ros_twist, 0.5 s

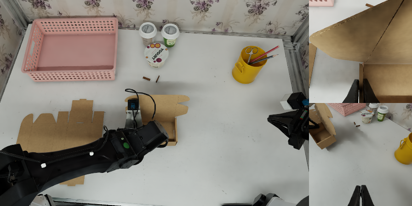R 249 -340 179, 53 63 -57, 76 -65 -1, 0. L 262 53 73, 65 0 -76, 1 -100 1, 5. Camera -24 -2 842, 44 0 -90, -1 -100 0

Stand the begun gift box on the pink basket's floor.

right_twist: {linear: {x: 0.000, y: 0.000, z: 0.000}, angular: {x: 0.00, y: 0.00, z: 0.00}}
right_gripper: {position: 0.000}
left_twist: {linear: {x: 0.007, y: 0.009, z: 0.012}, angular: {x: 0.00, y: 0.00, z: 0.00}}
left_gripper: {position: 0.000}
